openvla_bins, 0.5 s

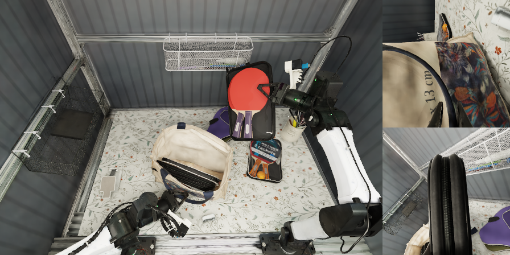R 249 -139 679, -71 -44 55, 62 -4 78, 17. L -26 262 744, 77 -18 61, -34 69 64, 15. Camera 893, -1 -63 -78

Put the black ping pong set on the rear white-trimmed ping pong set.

213 180 189 76 116 204 0 128 128 128 128 128 128 0
